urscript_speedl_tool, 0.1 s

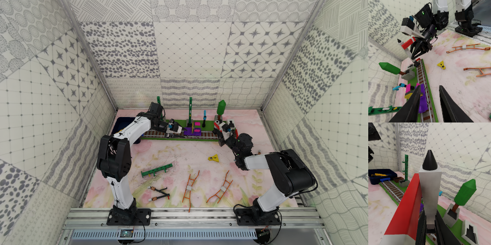R 184 691 537, -56 4 83, 80 -24 55, 16. L -3 664 484, 93 37 -8, -27 48 -83, 35. Camera 878, 0 76 64, 100 0 0

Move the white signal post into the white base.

speedl(in_tool([-0.031, 0.093, 0.005, -0.37, -0.13, 0.21]), a=5) # right
rq_move(255) # right
speedl(in_tool([0.000, 0.000, 0.000, 0.00, 0.00, 0.00]), a=5) # left
rq_move(156) # left
